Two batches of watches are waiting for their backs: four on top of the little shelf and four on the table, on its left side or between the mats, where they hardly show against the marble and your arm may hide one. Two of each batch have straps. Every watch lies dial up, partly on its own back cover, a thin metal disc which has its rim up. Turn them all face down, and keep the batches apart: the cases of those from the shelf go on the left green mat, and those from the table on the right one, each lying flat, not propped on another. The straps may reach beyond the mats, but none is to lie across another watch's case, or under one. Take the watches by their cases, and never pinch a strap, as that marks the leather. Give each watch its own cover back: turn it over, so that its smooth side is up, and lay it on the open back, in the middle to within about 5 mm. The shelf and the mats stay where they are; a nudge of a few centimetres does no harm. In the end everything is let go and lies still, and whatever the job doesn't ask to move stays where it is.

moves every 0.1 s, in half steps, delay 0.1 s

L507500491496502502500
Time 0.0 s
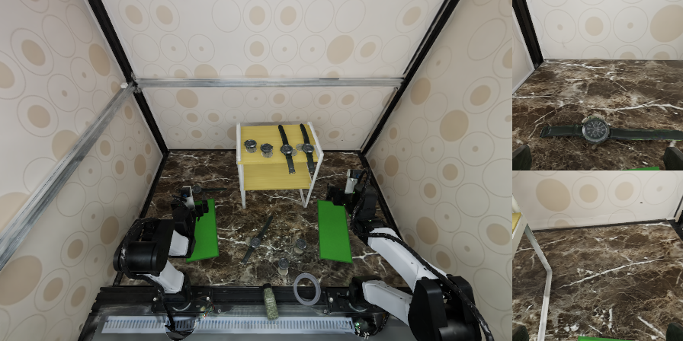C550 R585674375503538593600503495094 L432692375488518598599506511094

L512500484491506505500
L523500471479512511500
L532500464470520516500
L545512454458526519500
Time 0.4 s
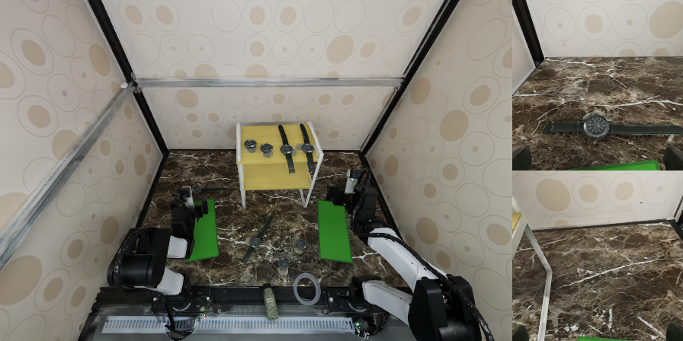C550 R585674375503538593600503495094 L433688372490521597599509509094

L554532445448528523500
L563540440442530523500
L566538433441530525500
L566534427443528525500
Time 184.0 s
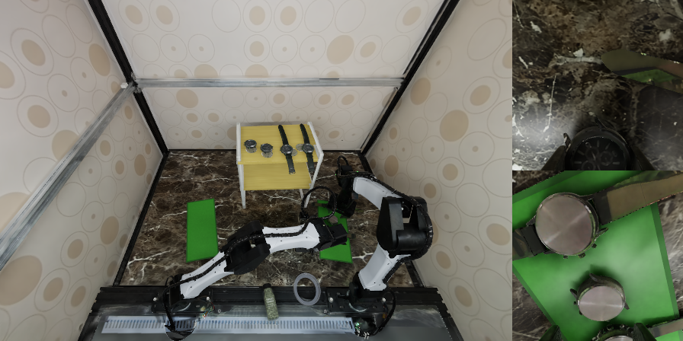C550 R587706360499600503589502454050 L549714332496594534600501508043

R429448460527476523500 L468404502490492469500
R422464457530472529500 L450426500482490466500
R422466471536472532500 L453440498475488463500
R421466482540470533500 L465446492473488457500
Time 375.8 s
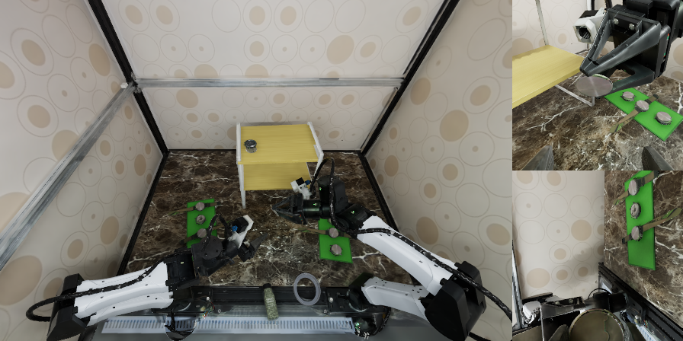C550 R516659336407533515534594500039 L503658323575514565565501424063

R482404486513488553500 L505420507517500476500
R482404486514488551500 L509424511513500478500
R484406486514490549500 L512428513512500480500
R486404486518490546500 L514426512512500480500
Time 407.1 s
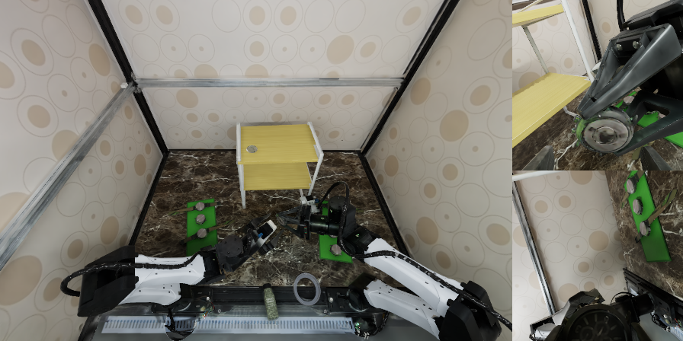C550 R521665332407525525519596478044 L518665330574505567563528428062

L519482506503504496500
L517480504503504496500
L512480499503504494500
L507480495505504493500
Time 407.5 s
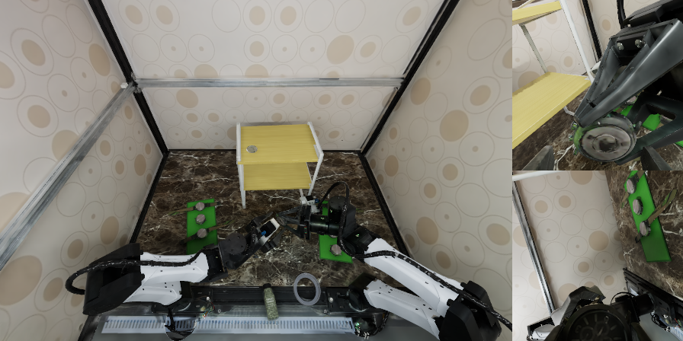C550 R521665332407525525519596478044 L519665331574506567563528428062

L507480495505504493500
L507482495503504494500
L507484495503504496500
L505486495503504496500
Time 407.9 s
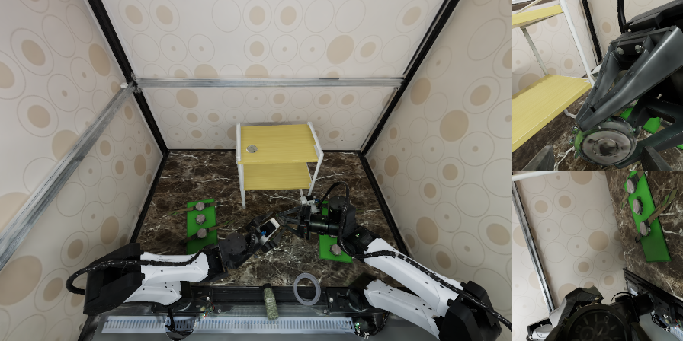C550 R521665332407525525519596478044 L520664331574504567563528428062

L506488497
L504492500
L502496500
hold
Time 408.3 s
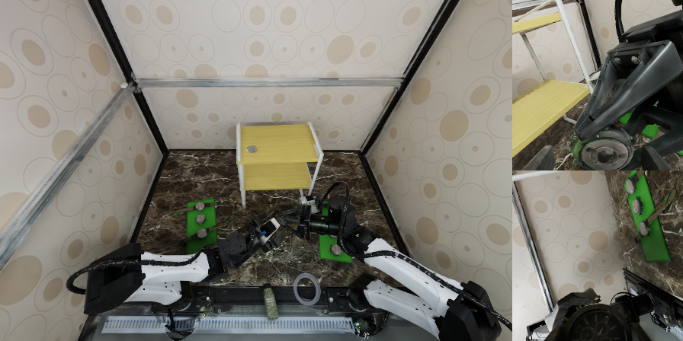C550 R521665332407525525520595478044 L520662330575502566563528427062

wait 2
L502502502
L505502505
L507502507
L509500511
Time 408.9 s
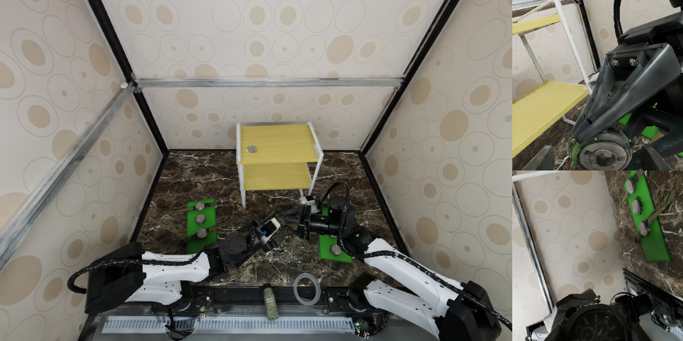C550 R521665332407525526520595477044 L521663331576502566562528427062

L507498509
L507498509
L505500505
L502500504
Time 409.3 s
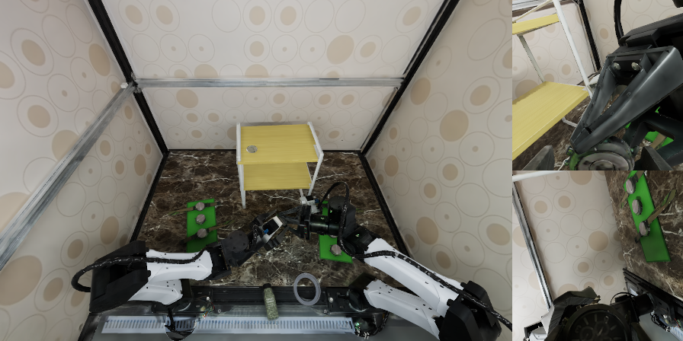C550 R521665332407525526520595477044 L522662332575502566563528427062

hold
hold
hold
L498504502500500500496
L498510502
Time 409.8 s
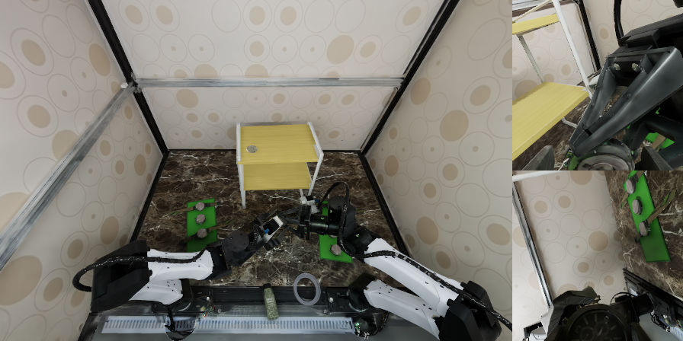C550 R521665332407525526520595477044 L523662332576502566563528427061

L498512502498500500494
L498516500
L498514498
L498514498
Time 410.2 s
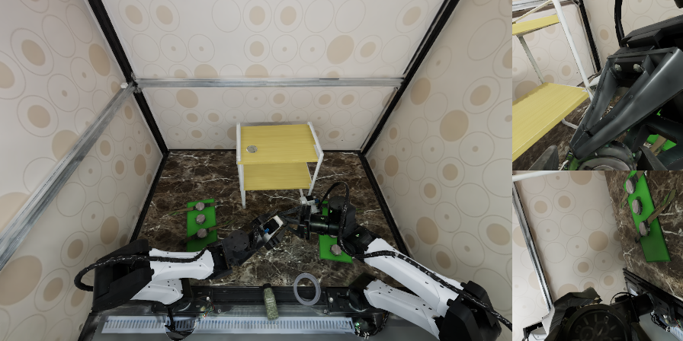C550 R521665332407525526520595477044 L523662332576501565563528427056

L496516499
L496516499
L496516499
L496516499
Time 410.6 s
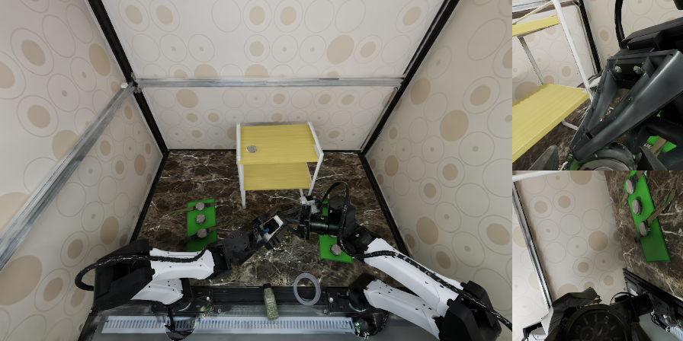C550 R521665332407525526520595477044 L523662332576501565563528427056

L496516499
L496516499
L496514499
L498512498
L498508500
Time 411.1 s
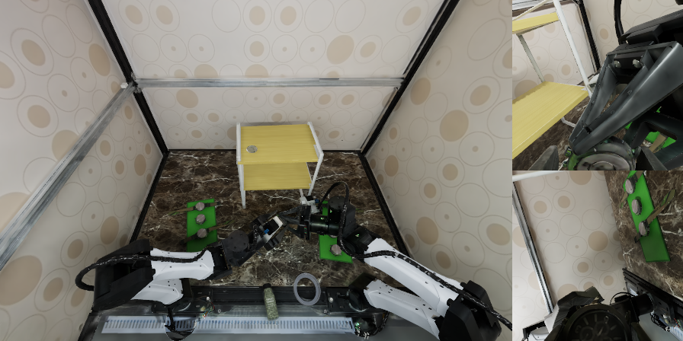C550 R521665332407525525520595477044 L523663332576501565563528427056

L498506500
L500506500
L500506500
L500506500
L500504500
L500504500
L500504500
L500504500
L500504500
L500504500
L500504500
L500504500
L500504500
L500504500
L500504500500500502495
L500504500500498502495
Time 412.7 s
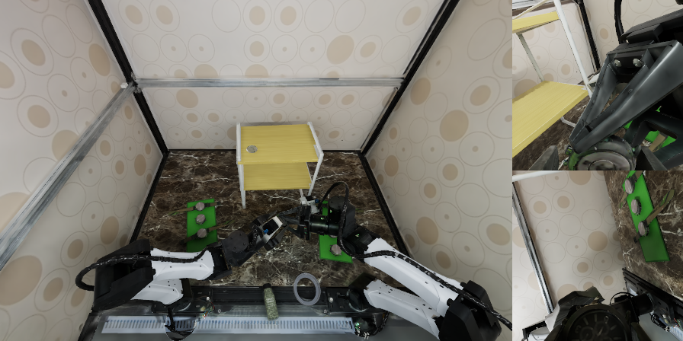C550 R521665332407526526520595477044 L523664332576502565563527427054

L500502500500498502490
L500502500500498502490
L498500502502498500490
L498498502502498500490
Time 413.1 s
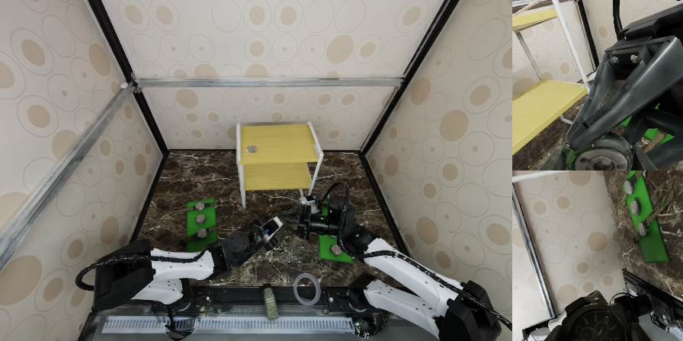C550 R521665332407526526520595477044 L523664332576502565562527427045

L498498502502498500495
L498498502502498500490
L498498502502498500495
L498498502502498500495
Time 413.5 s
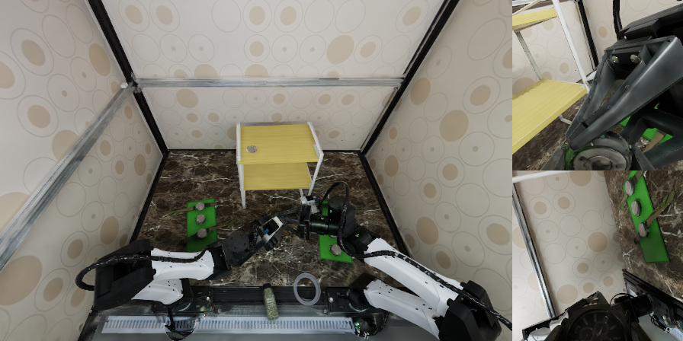C550 R521665332407526526520595478044 L523664332576502565562527427043

L498498502502498500495
L498498502502498500505
hold
hold
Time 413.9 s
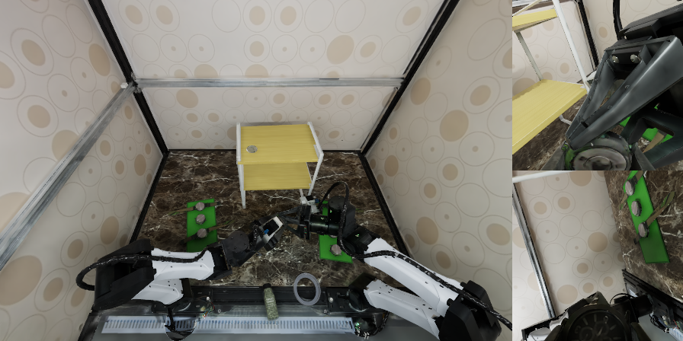C550 R521665332407526526520595478044 L523664332576502565562527427043

hold
R498500498500498500514
R498500498500498500511
R500500500500500500507
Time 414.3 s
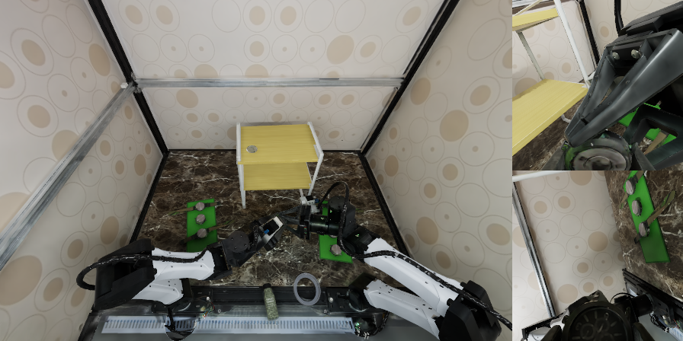C550 R521665332406525525520596478055 L522665333574503567563529428043

L501492496
L501492496
L503492496
R513500504 L493492489
R523498507 L483492480
R538490511502500498500 L466498472496502500500
R548484516503500494500 L456504467493502505500
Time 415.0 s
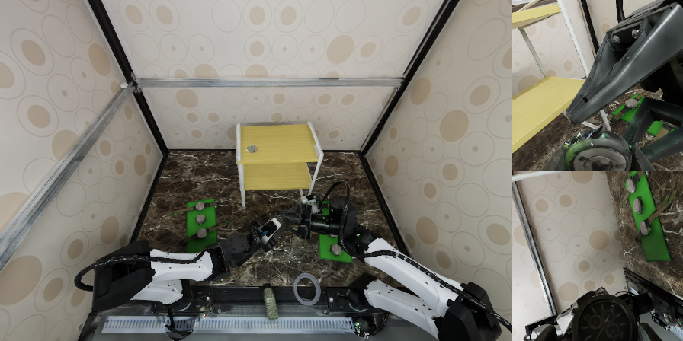C550 R523664333407524526518596478055 L520665331575503567563529428043

R530466518512494484500 L446520474482502514500
R510450519521490477500 L441538481473500524500
R493442521528488468500 L436562488464498535500
R489454526530488462500 L430582490457498542500
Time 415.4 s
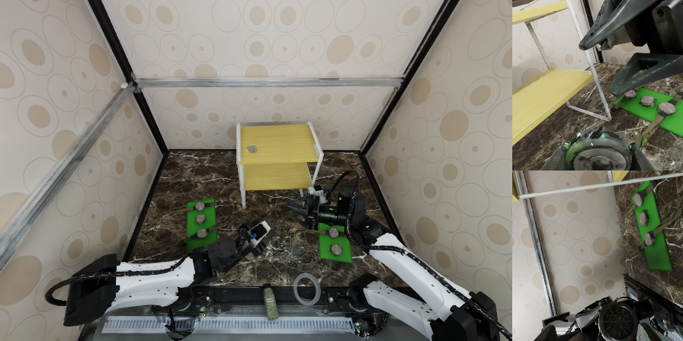C550 R526653338407526528523597489055 L510665327573511567562528427043

R485466528529490456500 L428588491453500546500
R486472532531494454500 L428580487451502544500
R486474534530496452500 L428566485453504540500
R487476538532496452500 L427560481452504538500
